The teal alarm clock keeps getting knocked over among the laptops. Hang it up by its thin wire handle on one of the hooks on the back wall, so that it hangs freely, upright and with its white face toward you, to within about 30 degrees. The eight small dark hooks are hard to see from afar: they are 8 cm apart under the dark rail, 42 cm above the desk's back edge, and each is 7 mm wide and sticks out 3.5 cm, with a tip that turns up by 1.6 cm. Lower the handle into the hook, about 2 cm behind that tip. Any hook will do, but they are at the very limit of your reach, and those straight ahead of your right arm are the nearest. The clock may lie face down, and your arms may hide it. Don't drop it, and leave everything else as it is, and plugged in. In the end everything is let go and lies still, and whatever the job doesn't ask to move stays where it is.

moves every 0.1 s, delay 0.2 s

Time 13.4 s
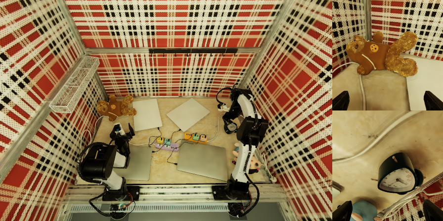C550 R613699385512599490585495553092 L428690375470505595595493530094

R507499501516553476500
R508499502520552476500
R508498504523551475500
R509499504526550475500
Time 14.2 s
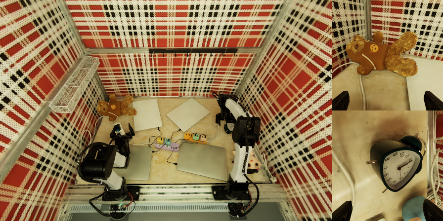C550 R610705383540591489581459459092 L428690375470505595595493530094

R509496508538545477500
R510496507540544478500
R510495508542543478500
R510494507539537480500
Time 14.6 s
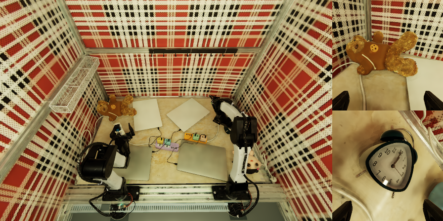C550 R609708383553585493548464420092 L428690375470505595595493530094

R510492508537532482500
R510490507530524485500
R511488506524518487500
R511487505517511490500
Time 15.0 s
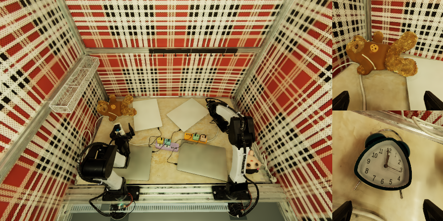C550 R608711383563578498515486402092 L428690375470505595595493530094

R510487504512507491500
R510487502508504492500
R509488502506502493500
R509488502505501493500
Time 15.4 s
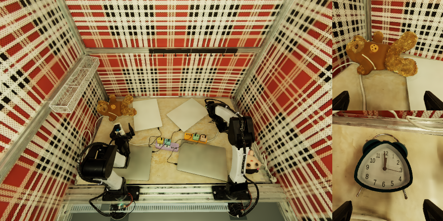C550 R609710384565576500505496400092 L428690375470505595595493530094

R509488501504500493500
R507489501503500494500
R505492501502500496500
R503497501
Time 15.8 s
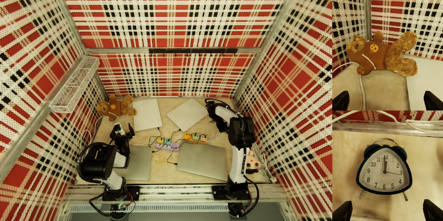C550 R610708384568573502505499400092 L428690375470505595595493530094

hold
hold
hold
hold
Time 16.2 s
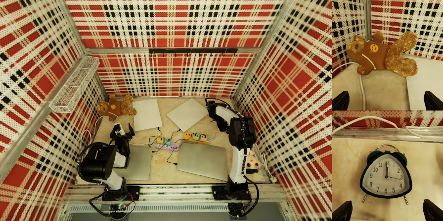C550 R611707385570571503505500400092 L428690375470505595595493530094

hold
R501503500499501500500
R502505501499502500500
R503507502499504500500
R505509503498505500500
R505510503498505500500
R505514501497504500500
